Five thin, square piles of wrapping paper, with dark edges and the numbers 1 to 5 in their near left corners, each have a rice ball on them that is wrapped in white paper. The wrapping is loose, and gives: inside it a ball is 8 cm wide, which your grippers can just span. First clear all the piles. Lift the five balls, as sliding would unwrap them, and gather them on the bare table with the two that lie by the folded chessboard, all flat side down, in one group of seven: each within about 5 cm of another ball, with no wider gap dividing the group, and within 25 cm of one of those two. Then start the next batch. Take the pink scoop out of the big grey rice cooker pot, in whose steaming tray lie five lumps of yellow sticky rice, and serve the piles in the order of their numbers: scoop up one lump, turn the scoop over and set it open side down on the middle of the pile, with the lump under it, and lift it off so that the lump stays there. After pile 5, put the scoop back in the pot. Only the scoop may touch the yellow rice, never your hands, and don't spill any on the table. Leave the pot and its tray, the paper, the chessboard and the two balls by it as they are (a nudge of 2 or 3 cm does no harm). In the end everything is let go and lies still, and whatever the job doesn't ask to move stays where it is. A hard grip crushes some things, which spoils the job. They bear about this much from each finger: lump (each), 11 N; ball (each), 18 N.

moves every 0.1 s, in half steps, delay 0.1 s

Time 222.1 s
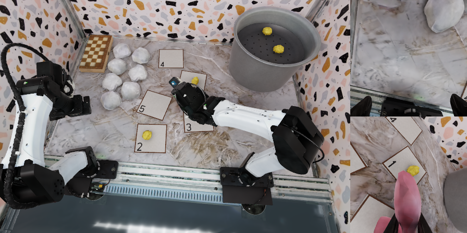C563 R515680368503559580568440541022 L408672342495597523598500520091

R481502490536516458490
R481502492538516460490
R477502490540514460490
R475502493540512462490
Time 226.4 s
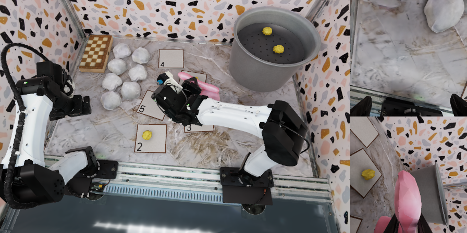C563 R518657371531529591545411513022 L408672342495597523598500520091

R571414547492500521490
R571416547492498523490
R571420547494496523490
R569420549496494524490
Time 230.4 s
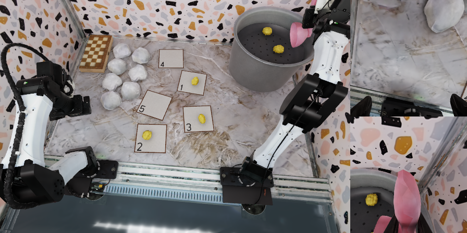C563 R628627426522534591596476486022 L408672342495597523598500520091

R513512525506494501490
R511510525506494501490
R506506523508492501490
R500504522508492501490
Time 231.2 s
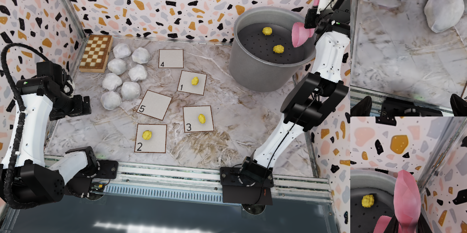C563 R630628427522534591596477485022 L408672342495597523598500520091

R496504519506494499490
R495502511504496500490
R497498506
R496502502
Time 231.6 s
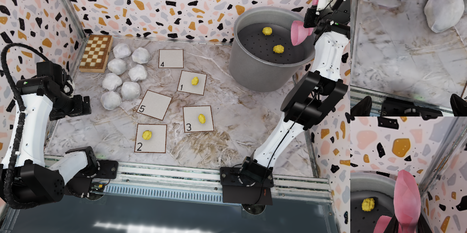C563 R630628429520531593597477487022 L408672342495597523598500520091

R498506502
R498506500
R498508500
R500508500
R500506500
R502506500
R500506498
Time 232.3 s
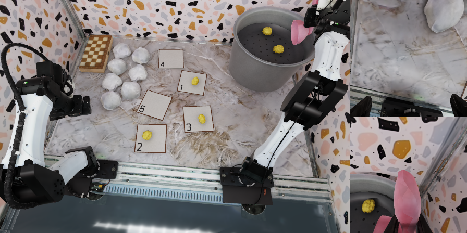C563 R630627430520531593597477487022 L408672342495597523598500520091

R500504498
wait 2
R502512502504500498490
R503520506510498497490
R500546502506498497490
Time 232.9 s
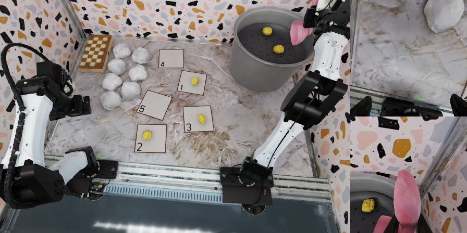C563 R630630430519531593597478487022 L408672342495597523598500520091

R498550498504498500490
R498516496508498497490
R498498496508498497490
R495506492
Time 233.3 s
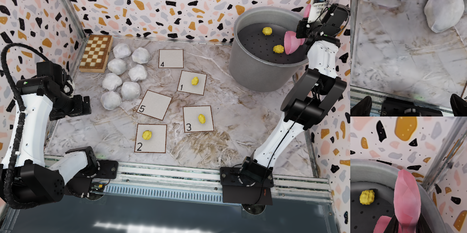C563 R630641431519533592597479488022 L408672342495597523598500520091

R485504489502500500490
R475502489500504500490
R455504491
R437506490494504503490
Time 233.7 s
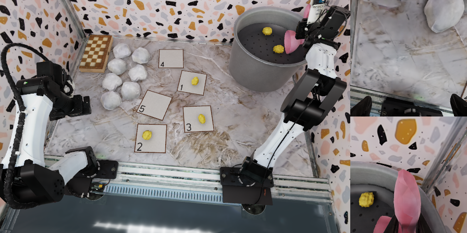C563 R630641430520529594597478487022 L408672342495597523598500520091

R421508492492502505490
R417508494492502505490
R419512492491500509490
R423514492491498511490
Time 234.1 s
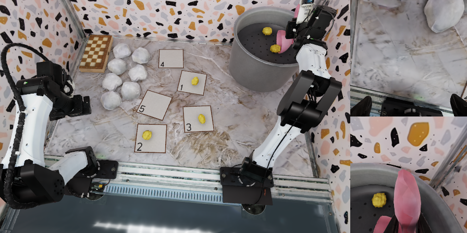C563 R619641431520530593596477486022 L408672342495597523598500520091

R433516491489496513490
R441516490490492519490
R447518489488490523490
R449518489489488525490
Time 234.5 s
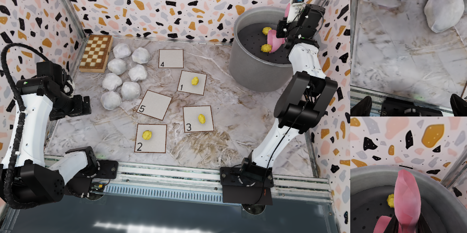C563 R611641432517531593598481488022 L408672342495597523598500520091

R447518491488484523490
R445518494489482525490
R445520496489482527490
R445518498487482528490
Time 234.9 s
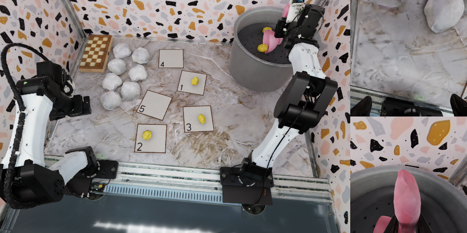C563 R608642432512533594599490491022 L408672342495597523598500520091

R452518499489482525490
R458516504490484521490
R467512509494486517490
R475510509493490513490
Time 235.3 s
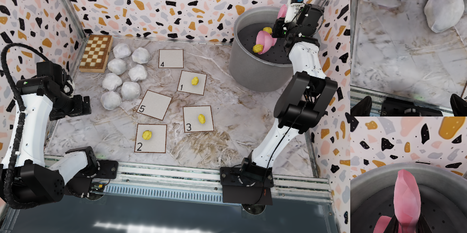C563 R604643432503536593600500497022 L408672342495597523598500520091

R479508506495492509490
R482508502495494507490
R482506502496494504490
R484506502496494504490
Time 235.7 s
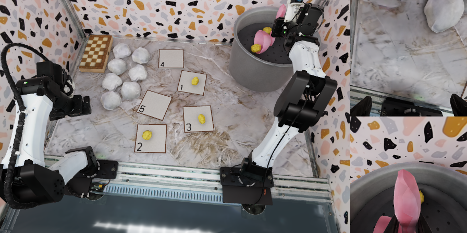C563 R603644432501537593600503498022 L408672342495597523598500520091

R484506502496494502490
R486506501496496502490
R488506501
R492504501
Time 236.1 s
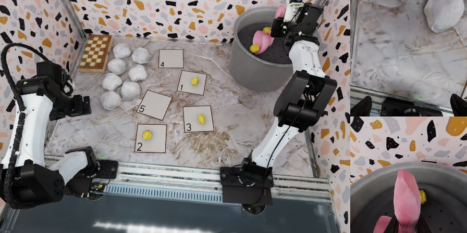C563 R602644432499537593600504500022 L408672342495597523598500520091

R498504500
hold
hold
hold
